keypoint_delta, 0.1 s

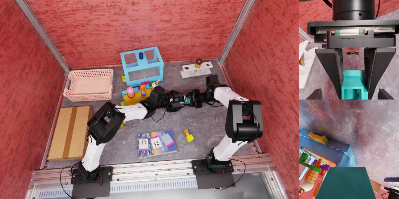R 183 793 475, -73 65 19, 15 43 -89, 30. L 162 765 465, 90 31 30, 14 44 -88, 62. Camera 887, -2 85 53, 100 2 0

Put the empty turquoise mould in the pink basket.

R500500500502505490498495510 L499503500499504498496503507
